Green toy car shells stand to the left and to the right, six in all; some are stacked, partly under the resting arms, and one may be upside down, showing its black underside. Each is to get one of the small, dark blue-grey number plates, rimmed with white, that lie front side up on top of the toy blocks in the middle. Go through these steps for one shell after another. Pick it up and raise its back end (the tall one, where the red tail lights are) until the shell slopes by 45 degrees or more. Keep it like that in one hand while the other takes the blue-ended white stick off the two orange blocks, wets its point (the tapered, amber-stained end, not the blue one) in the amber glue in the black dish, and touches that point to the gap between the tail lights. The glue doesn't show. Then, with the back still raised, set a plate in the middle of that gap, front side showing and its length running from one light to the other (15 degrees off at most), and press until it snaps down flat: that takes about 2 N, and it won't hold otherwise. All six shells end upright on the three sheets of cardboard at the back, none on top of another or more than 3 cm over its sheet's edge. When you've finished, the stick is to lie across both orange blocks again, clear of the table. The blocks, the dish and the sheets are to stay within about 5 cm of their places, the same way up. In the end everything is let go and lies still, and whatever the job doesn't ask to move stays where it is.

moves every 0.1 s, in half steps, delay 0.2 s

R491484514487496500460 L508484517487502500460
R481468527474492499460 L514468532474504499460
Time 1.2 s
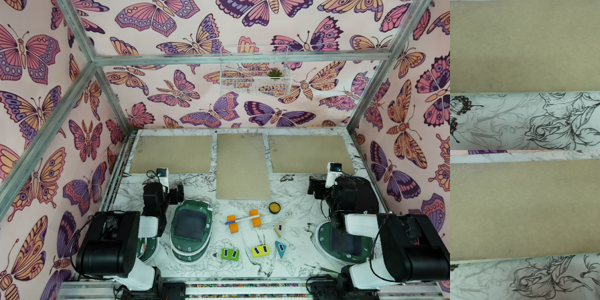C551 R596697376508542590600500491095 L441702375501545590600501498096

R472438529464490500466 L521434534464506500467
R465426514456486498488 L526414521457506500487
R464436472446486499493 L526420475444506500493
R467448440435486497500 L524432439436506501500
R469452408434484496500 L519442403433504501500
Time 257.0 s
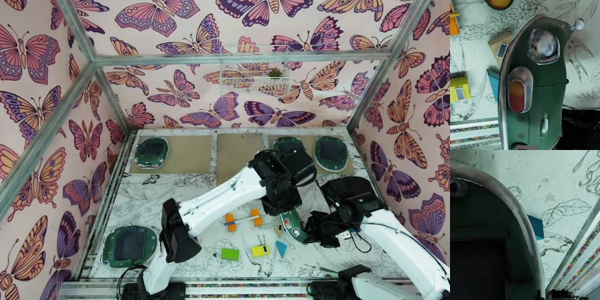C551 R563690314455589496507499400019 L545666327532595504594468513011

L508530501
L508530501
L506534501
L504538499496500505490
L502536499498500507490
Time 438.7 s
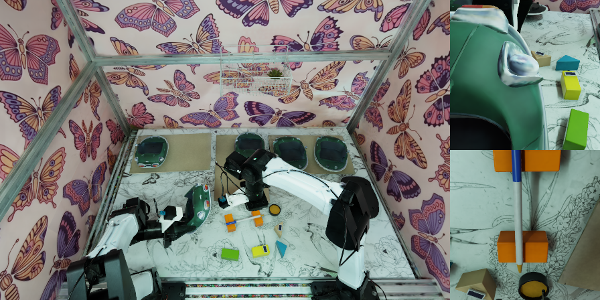C551 R522689341501600501476500597025 L474682324595524520521498402019

L501496502
hold
L500504497
L500506497
L500506497
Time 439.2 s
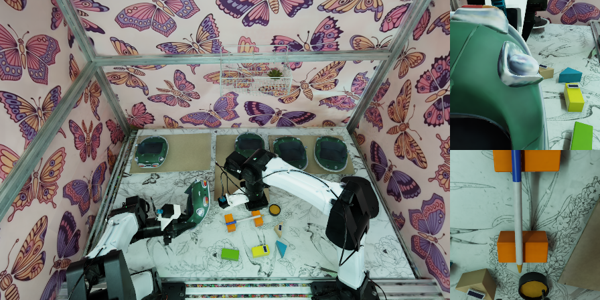C551 R522689341501600501476500597025 L475679325596519521521500402019

L500506497
L500504497
L500504497
hold
hold
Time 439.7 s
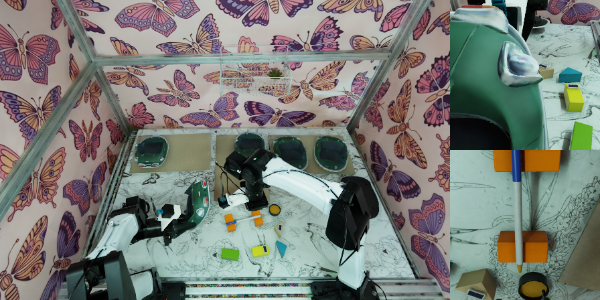C551 R522689341501600501476500597025 L475679325596519521522500402019

hold
hold
R492520496
R484540492
R479564489
R477582483
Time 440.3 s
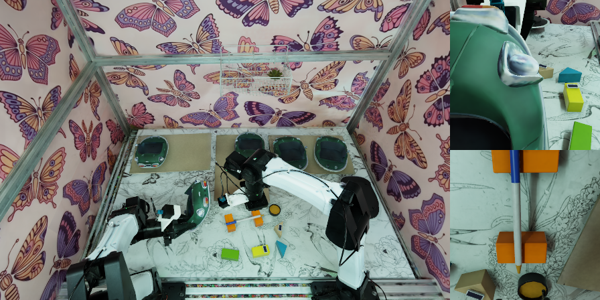C551 R521689342500600502476498597025 L475679325596519521522499402019

R482562486
R481554492
R484546495
R487550493
R491546489
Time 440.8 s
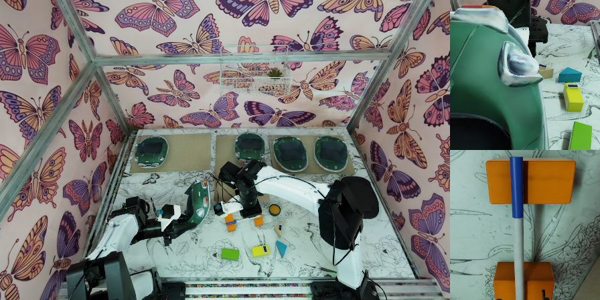C551 R518699340500600501475499597025 L475679325596519521522499402019

R497542490
R501536492
R504534492
R504532492
R504532492
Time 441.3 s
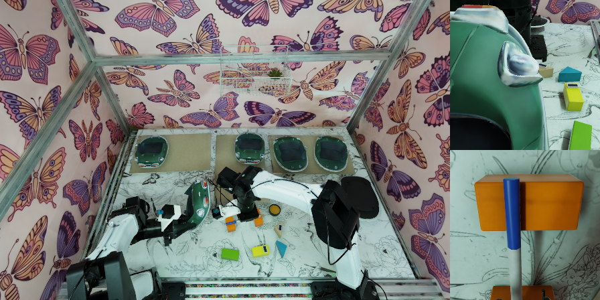C551 R516706340500600502476498597025 L475679325596520521522499402019

R507532492
R507532492
R507528492
R507522492
R508516491
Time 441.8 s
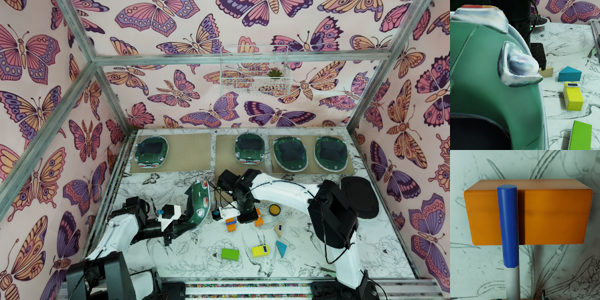C551 R516709340499600502476498597025 L475680325596520521522499402019

R510514490
R510514490
R510514490
R508510491
R504506495
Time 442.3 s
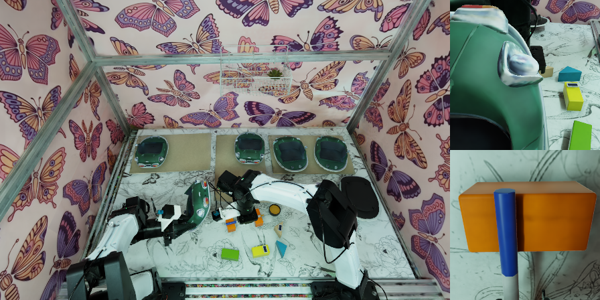C551 R516711340500600501476499597025 L475680325596520521522499402019

R502504496
hold
hold
hold
hold
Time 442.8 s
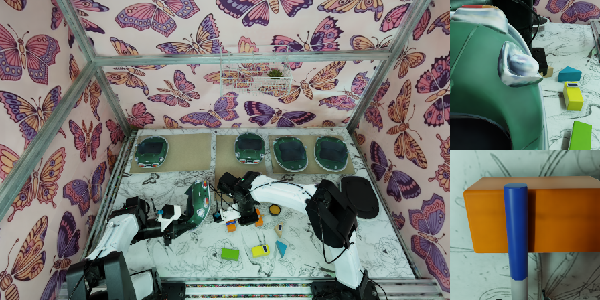C551 R517712339501600501476499597025 L475680325596520521522499402019

hold
R500500500498498501476
R500500500498500501476
R500500500498498501491
R500500500498500501494
R500498500498500501494
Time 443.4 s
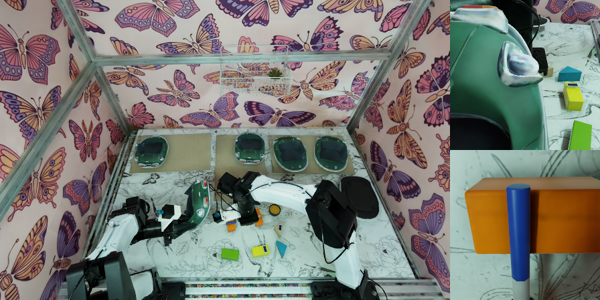C551 R517712339501600501476499597007 L475680325596520521522499402019

R500498500500500500494
R501480502499500506494
R502460503499502511494
R510452510495506524494
R514442512495508536494
R521440521497510548494
R518442529500510556494
R511450534501510560494
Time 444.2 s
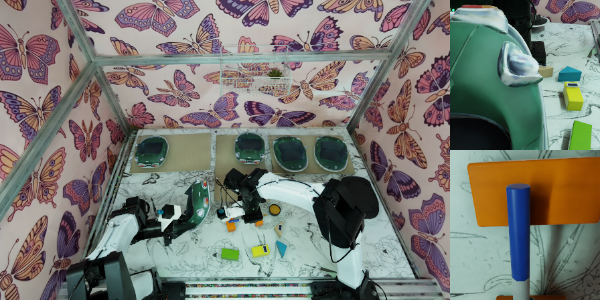C551 R521708340491600497482502598007 L475680325596520521522499402019

R509454538499508561494
R506456541502508562494
R504454538502506559494
R496454528505502549494
R491454527507498545494
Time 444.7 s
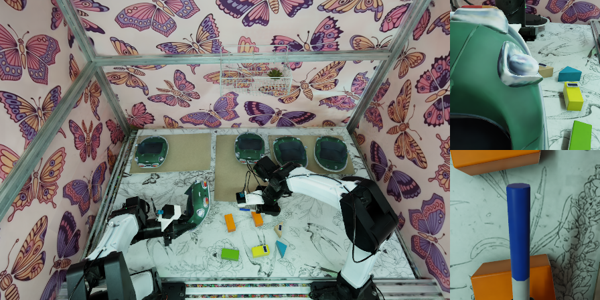C551 R529706345465593494493503600007 L475680325596520521522499402019

R490456523508498540494
R495460519508500537494
R499462518507500532494
R494462515509498526494
R490468513509498521494
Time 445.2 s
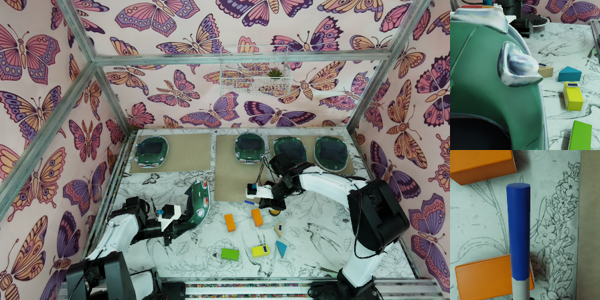C551 R532704349447584495497505600007 L475680325596520521522499402019

R489476509509496518494
R493484508508498517494
R494484509509498516494
R494482509508498514494
R492478509509498511494
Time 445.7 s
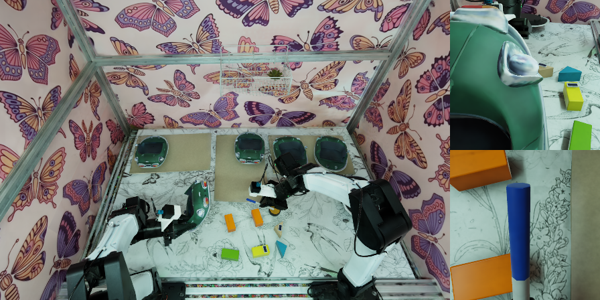C551 R532704350441580495498504600007 L475680325596520521522499402019

R492476509507498510494
R492476506506498508494
R492478506506498508494
R492478506506498508494
R495480506506498505494
